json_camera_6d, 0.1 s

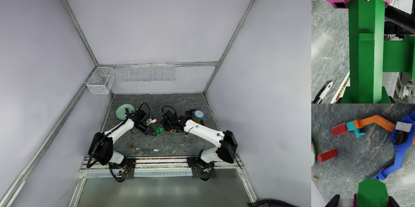R 56 172 794, -39 22 90, 64 76 9, 47. L -11 240 750, 79 56 22, 41 -24 -88, 39. Camera 889, -1 -62 -78
{"right": {"position": [0.056, 0.172, 0.794], "rotation": [0.662, -0.611, 0.434, 0.642, 0.762, 0.092], "gripper": 0.047}, "left": {"position": [-0.011, 0.240, 0.750], "rotation": [0.444, -0.791, 0.421, 0.414, -0.236, -0.879], "gripper": 0.039}}

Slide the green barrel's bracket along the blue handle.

{"right": {"position": [0.048, 0.173, 0.786], "rotation": [0.649, -0.612, 0.453, 0.629, 0.766, 0.134], "gripper": 0.003}, "left": {"position": [-0.010, 0.238, 0.751], "rotation": [0.445, -0.792, 0.418, 0.414, -0.232, -0.880], "gripper": 0.000}}
